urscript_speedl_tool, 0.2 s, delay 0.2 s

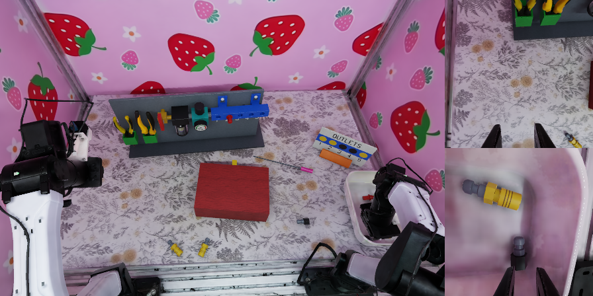R 459 814 231, 23 95 -20, 5 -21 -98, 23. L -319 611 325, -3 87 49, 100 1 4, 30. Camera 874, 1 84 55, 100 -1 0

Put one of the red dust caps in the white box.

speedl(in_tool([0.001, 0.002, 0.021, -0.01, 0.00, 0.06]), a=5) # right
rq_move(193) # right
speedl(in_tool([0.000, 0.000, 0.000, 0.00, 0.00, 0.00]), a=5) # left
rq_move(173) # left
